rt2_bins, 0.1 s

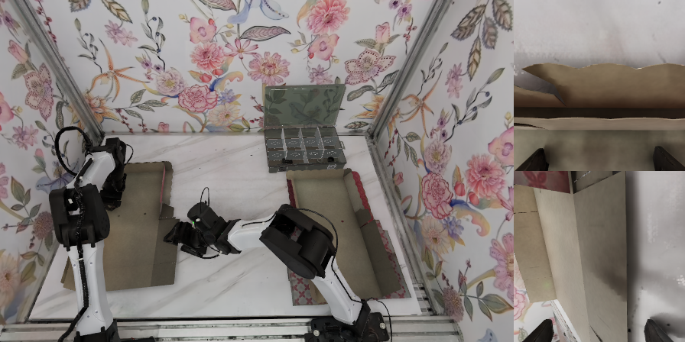R 286 165 40, 16 80 -58, -11 -57 -81, 69. L 487 399 19, 1 37 -93, 100 0 1, 80. Camera -108 -28 900, 60 -8 -79, -11 -99 2

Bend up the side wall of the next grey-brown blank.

0 128 128 128 128 128 128 66 128 128 128 128 128 128 39
